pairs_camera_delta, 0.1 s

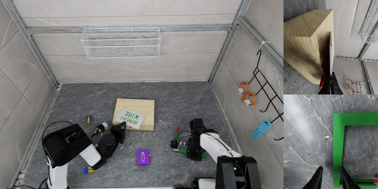R 258 311 854, 2 60 80, 23 -78 58, 36. L -98 163 902, 36 -59 72, 5 -76 -65, 3. Camera 885, -1 -65 -76

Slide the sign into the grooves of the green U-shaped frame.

R: position x=-1 y=+0 z=+16 rotation rx=+2.2 ry=-0.3 rz=+0.2 grip=-1 | L: position x=+0 y=+0 z=+0 rotation rx=-0.1 ry=-0.1 rz=+0.0 grip=-3
